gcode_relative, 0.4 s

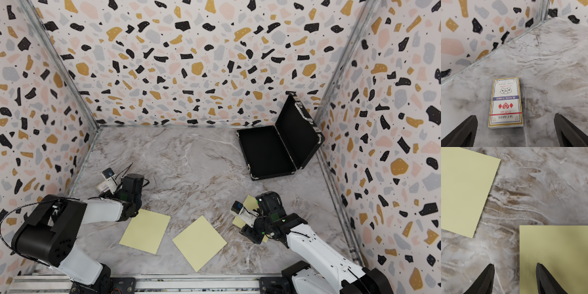R 190 -164 59, 29 46 -84, 86 -52 1, 44. L 344 350 69, 60 67 -43, 72 -69 -6, 84. Camera -125 -54 887, 64 -2 -77, -1 -100 2

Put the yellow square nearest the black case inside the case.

T1 G91 G1 X0.0 Y0.0 Z0.2 A0.1 B0.3 C0.1 S44.2
T2 G91 G1 X-0.5 Y11.4 Z-2.3 A-2.0 B0.3 C2.4 S84.0
